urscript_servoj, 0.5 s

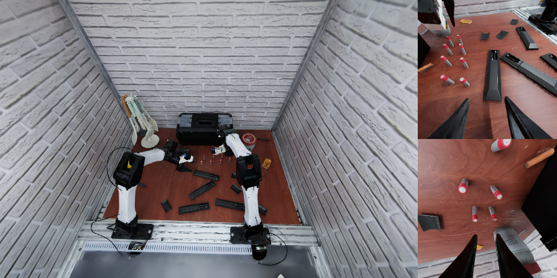R joints 16 126 111 -66 15 -81, 461 -225 91, 19 -22 -96, 98 10 18, 32. L joints -18 123 79 -27 55 71, 368 32 59, -10 -84 -54, -99 14 -4, 60. Camera -112 -102 932, 63 2 -77, 3 -100 -1
servoj([0.2839, 2.2045, 1.9315, -1.1518, 0.2604, -1.4131]) # right
rq_move(168) # right
servoj([-0.3084, 2.1475, 1.3784, -0.4747, 0.9609, 1.2315]) # left
rq_move(92) # left

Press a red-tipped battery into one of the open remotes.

servoj([0.3215, 2.3390, 2.0881, -1.3364, 0.3512, -1.5237]) # right
rq_move(167) # right
servoj([-0.3283, 2.2335, 1.4559, -0.5960, 1.0164, 1.3379]) # left
